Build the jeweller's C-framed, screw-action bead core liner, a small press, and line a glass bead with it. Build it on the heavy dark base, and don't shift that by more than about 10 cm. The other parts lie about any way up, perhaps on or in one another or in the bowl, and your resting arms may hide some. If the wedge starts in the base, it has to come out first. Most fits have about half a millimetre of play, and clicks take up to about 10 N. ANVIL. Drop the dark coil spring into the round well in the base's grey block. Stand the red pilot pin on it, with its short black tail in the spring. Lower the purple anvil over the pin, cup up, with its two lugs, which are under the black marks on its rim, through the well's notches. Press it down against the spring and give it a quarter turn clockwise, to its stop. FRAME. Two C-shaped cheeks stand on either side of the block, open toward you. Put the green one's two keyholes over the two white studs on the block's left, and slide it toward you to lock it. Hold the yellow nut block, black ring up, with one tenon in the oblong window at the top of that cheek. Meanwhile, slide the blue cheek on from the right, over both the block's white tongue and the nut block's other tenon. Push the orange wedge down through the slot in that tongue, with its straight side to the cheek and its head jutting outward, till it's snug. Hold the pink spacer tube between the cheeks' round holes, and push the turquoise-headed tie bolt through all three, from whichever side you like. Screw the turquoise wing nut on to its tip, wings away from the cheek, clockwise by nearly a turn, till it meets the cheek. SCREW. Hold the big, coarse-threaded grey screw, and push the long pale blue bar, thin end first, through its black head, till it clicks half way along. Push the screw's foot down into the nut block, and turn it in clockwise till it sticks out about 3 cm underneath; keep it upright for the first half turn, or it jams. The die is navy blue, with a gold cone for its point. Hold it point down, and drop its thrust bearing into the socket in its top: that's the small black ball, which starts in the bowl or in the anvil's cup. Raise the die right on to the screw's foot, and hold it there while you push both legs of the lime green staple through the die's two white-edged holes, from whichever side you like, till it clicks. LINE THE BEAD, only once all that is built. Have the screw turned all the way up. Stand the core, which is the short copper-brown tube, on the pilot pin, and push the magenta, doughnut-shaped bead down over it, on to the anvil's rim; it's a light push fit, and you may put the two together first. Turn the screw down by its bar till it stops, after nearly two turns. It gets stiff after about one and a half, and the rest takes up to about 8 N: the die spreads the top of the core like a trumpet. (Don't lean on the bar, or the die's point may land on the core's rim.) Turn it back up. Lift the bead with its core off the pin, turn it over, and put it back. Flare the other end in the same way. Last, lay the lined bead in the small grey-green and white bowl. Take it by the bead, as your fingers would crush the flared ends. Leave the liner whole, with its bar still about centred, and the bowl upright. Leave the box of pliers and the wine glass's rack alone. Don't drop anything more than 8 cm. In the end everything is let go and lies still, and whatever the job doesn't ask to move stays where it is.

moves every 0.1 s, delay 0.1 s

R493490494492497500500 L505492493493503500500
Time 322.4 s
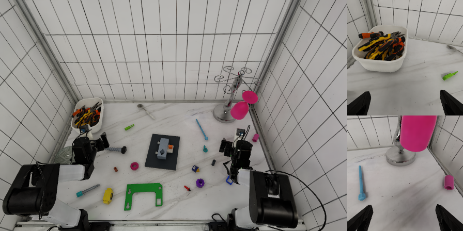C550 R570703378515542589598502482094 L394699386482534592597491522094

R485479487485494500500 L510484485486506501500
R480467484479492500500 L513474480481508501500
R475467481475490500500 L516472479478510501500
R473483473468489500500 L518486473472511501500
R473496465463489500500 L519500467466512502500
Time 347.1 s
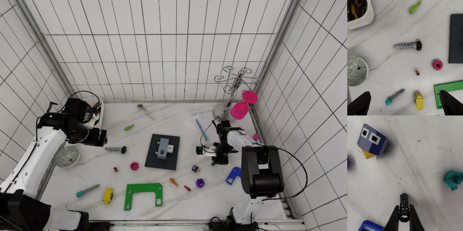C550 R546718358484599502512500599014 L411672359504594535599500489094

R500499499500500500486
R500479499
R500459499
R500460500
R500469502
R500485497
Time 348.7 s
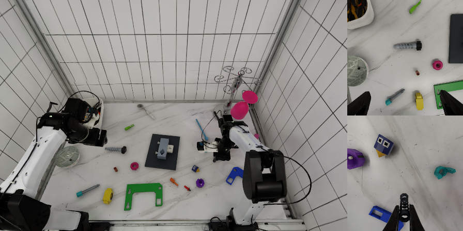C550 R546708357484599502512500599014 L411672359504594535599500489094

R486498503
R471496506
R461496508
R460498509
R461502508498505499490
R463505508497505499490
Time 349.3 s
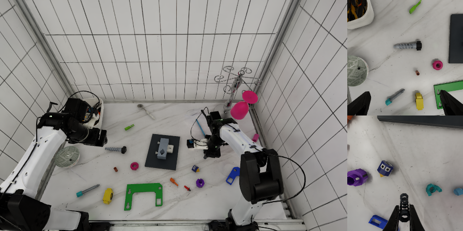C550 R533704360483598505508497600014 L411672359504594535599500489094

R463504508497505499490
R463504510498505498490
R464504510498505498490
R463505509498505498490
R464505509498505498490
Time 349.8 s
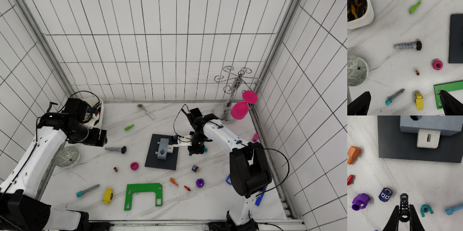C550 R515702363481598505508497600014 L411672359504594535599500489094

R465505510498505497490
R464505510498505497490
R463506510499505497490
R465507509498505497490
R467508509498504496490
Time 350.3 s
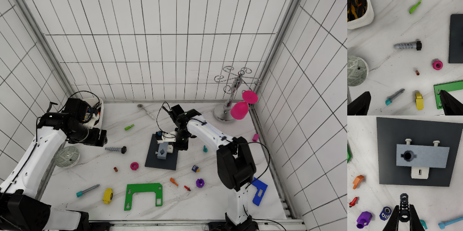C550 R497699367480598505510497599014 L411672359504594535599500489094

R471508509498504496490
R476510508499504496490
R482510506498504496490
R486511506498503496490
R492512506499503496490
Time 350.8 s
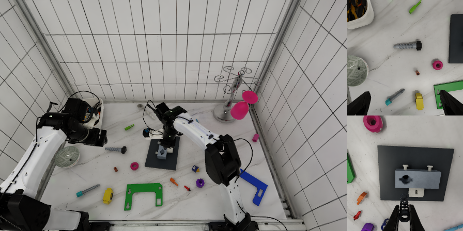C550 R485697369480598505511497599014 L411672359504594535599500489094

R496517504499502496490
R497520503499502496490
R496522505499502497490
R495522506499502497490
R494522507
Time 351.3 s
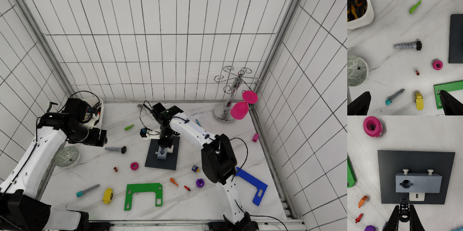C550 R482699369481598504512498599014 L411672359504594535599500489094

R493521508
R494518508
R496515508
R497513508
R498513508
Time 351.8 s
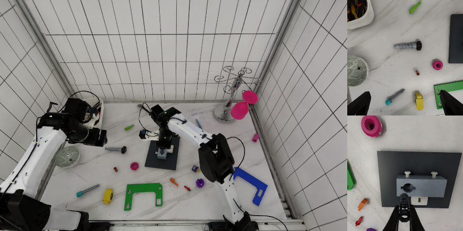C550 R481701368483598503513500599014 L411672359504594535599500489094

R498513508
R498513508
R498511506
R499507504
R499502502
hold
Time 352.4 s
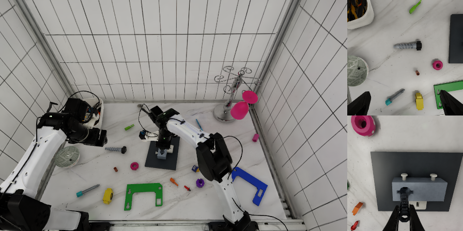C550 R481705370484599504514498599014 L411672359504594535599500489094

hold
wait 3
R501503499
R500505500
R501507500
R501511499
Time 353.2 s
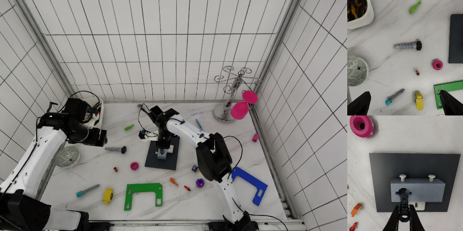C550 R480705371483598505514497599014 L411672359504594535599500489094

R502514498
R502515497
R502516497
R502516497499500499490
R503517496
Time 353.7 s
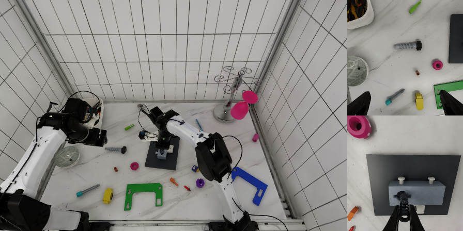C550 R480707371483598506514497599014 L411672359504594535599500489094

R503517496
R502515498
R501514498
R501511498
R501510498
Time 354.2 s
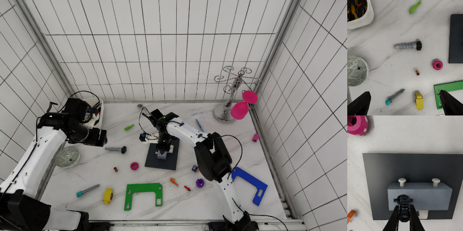C550 R480710371483598506514497599014 L411672359504594535599500489094

R501508498
R502508497
R502508498
R502508498
R502507497
R502505498
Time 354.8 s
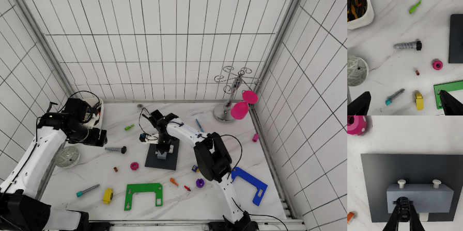C550 R480711371483598506514497599014 L411672359504594535599500489094

R502504498
R502503498
R502503498
R502503498
R501502498
R501502499
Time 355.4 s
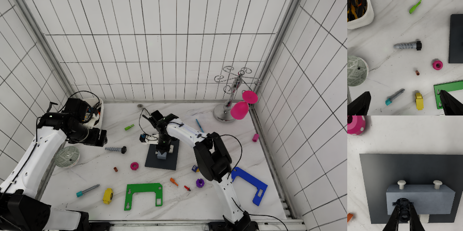C550 R480712371483598506514497599014 L411672359504594535599500489094

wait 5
R500500499500500500514
R500500499500500500514
R500500499500500500512
R499497501
R498493502
R498493502
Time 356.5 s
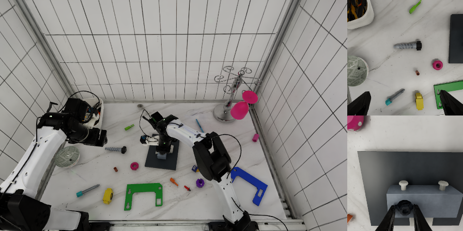C550 R481714370484599504514498599027 L411672359504594535599500489094

R502481499
R506468497501501501500
R515469485500506498506
R521469475500511497506
R521474474500512497500
R522485469499514495500
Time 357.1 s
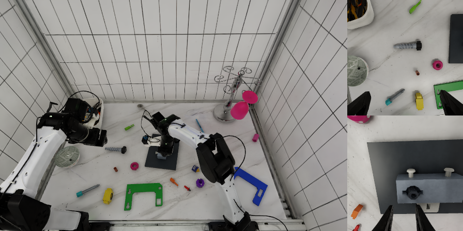C550 R485710365488599502519500598032 L411672359504594535599500489094

R522494469498515493500
R523498469498515493500
R522497470499516494500
R523495470500517494500
R521494473501516495500
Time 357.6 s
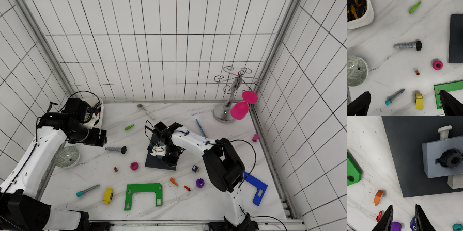C550 R494711351499600497535503594032 L411672359504594535599500489094

R520495472501516494500
R521497472500516494500
R520497473500516494500
R515495482501512496500
R512494486501510497500
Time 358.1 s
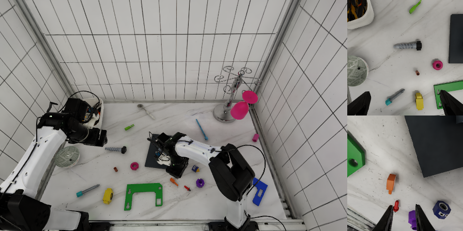C550 R501713338507599493551503586032 L411672359504594535599500489094

R512495487501509497500
R512495486500508497500
R511495487501507497500
R509494490501506498500
R509494491501505498500
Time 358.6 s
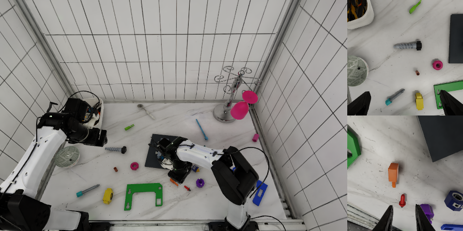C550 R505714332510599490560502580032 L411672359504594535599500489094

R508494492501505499500
R509494492501504498500
R508494491501504498500
R507493493501503499500
R506493496
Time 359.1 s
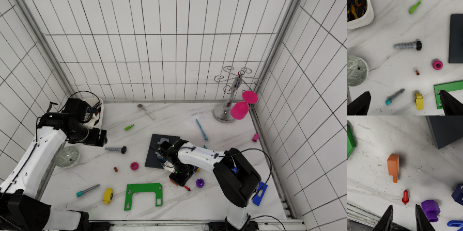C550 R507715329512599489564501577032 L411672359504594535599500489094

R505493498
R504493499
R504493499
R503493499
R503494499
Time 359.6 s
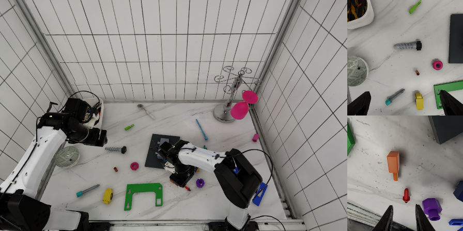C550 R507714328512599489565501576032 L411672359504594535599500489094

R503496500
R502499500
hold
hold
hold
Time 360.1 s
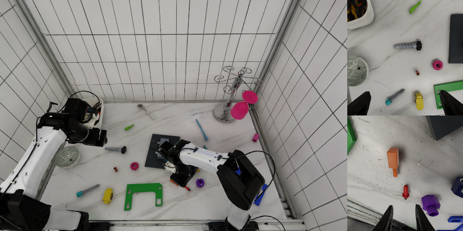C550 R508713328512599490565500576032 L411672359504594535599500489094

hold
R501508500
R502515499
R502514500
R499515502
R497515504
R498517504
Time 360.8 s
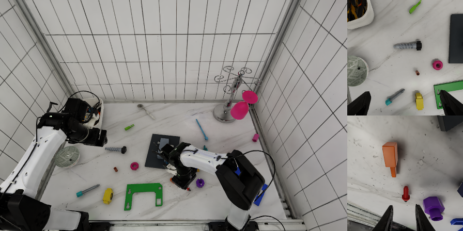C550 R510716327513598489565500576032 L411672359504594535599500489094

R498514504
R497513504
R498514503
R499516503
R499516502
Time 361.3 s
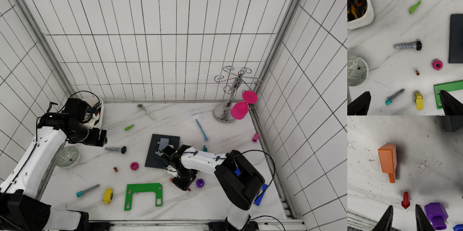C550 R510719327512599490565500576032 L411672359504594535599500489094

R499516503
R499513503
R499510503
R498508503
R499507503
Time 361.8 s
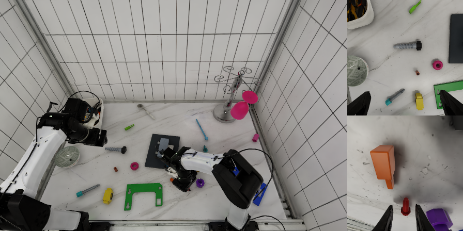C550 R510722326512599490565500576032 L411672359504594535599500489094

R499507502
R499507502
R500506502
R500504502
R500502501
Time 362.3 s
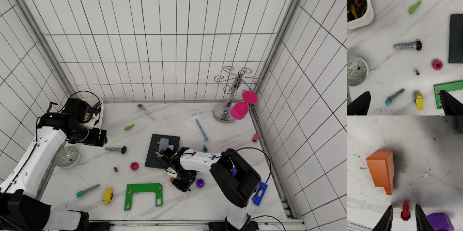C550 R510724327512599490565500576032 L411672359504594535599500489094

hold
hold
hold
R500500500499500499467
R500500500500500499467
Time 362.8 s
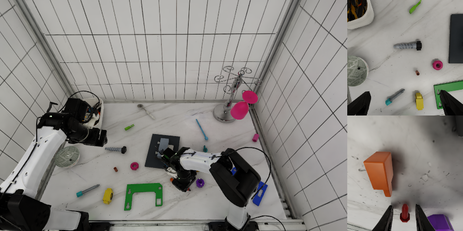C550 R510724327512599490565500576022 L411672359504594535599500489094

R500499500500500499488
R500499500500500500493
R500499500500500500493
R500499500500500500492
R500479500
R500459500
R499461501
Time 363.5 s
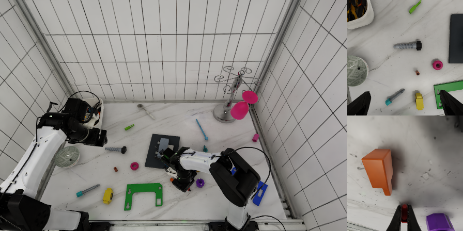C550 R510723327514598489565500576008 L411672359504594535599500489094

R499470500
R503484497
R503491496
R500492499
R499492500
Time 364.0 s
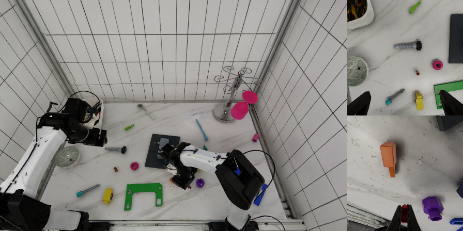C550 R510716327514598488565500576008 L411672359504594535599500489094

R498493501
R498494501
R498496501
R498499501
R498500501
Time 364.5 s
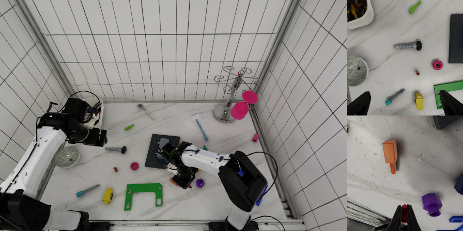C550 R510714327513599489565500576008 L411672359504594535599500489094

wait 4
R495499507507503502492
R490498513514506505492
R486497519520510507492
R485497521523511508492
R485499522524512508492
R485501524525513508492
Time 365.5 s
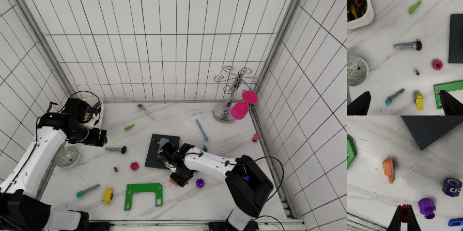C550 R506712332506600506570492571008 L411672359504594535599500489094

R485500525526514509492
R484498527526514509492
R483496528527515510492
R482494529527515511492
R483494528528515511492
